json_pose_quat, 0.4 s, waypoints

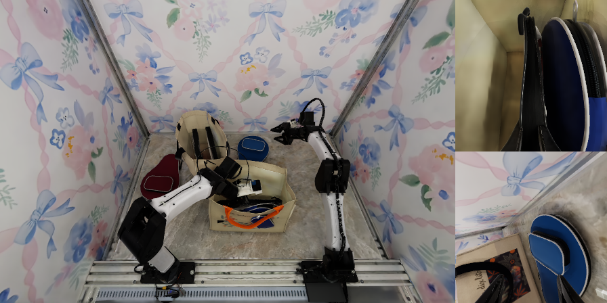R 628 -178 124, 44 74 -51, -27 -44 -86, 56. L 224 2 153, -7 -65 -76, -100 0 9, 15. Camera -112 80 900, 63 0 -78, 0 -100 0
{"right": {"position": [0.628, -0.178, 0.124], "rotation": [0.476, -0.837, 0.235, -0.131], "gripper": 0.056}, "left": {"position": [0.224, 0.002, 0.153], "rotation": [0.273, 0.673, -0.653, 0.212], "gripper": 0.015}}

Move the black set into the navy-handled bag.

{"right": {"position": [0.628, -0.178, 0.123], "rotation": [0.476, -0.837, 0.235, -0.132]}, "left": {"position": [0.210, 0.005, 0.316], "rotation": [0.249, 0.644, -0.683, 0.237], "gripper": 0.000}}
